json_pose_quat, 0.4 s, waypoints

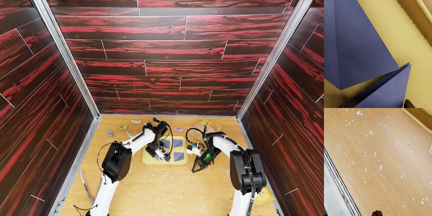R 260 -156 78, -41 60 -69, 43 -54 -73, 0. L 382 70 26, 2 0 -100, -77 64 -1, 47. Camera -57 -1 888, 70 4 -71, 4 -100 -1
{"right": {"position": [0.260, -0.156, 0.078], "rotation": [0.380, -0.871, -0.293, 0.107], "gripper": 0.000}, "left": {"position": [0.382, 0.070, 0.026], "rotation": [0.009, -0.426, 0.904, -0.004], "gripper": 0.047}}

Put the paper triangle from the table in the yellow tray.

{"right": {"rotation": [0.380, -0.870, -0.293, 0.107]}, "left": {"position": [0.380, 0.071, 0.015], "rotation": [0.004, -0.426, 0.904, 0.004], "gripper": 0.034}}
